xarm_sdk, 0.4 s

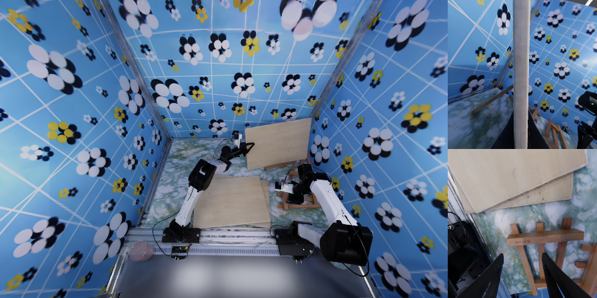R 180 -291 120, 4 20 -98, 96 -29 -2, 60. L 487 -110 224, 34 -90 27, -86 -19 47, 9. Camera -114 48 905, 64 3 -77, 1 -100 -3
right.set_servo_cartesian([180.3, -291.3, 120.1, -179.1, -11.7, 72.9])
right.set_gripper_position(548)
left.set_servo_cartesian([487.1, -109.7, 223.6, 60.2, -56.9, 46.6])
left.set_gripper_position(80)

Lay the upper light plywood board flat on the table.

right.set_servo_cartesian([180.5, -291.1, 120.4, -179.1, -11.8, 72.9])
right.set_gripper_position(550)
left.set_servo_cartesian([489.5, -107.5, 223.0, 60.6, -57.2, 46.6])
left.set_gripper_position(501)
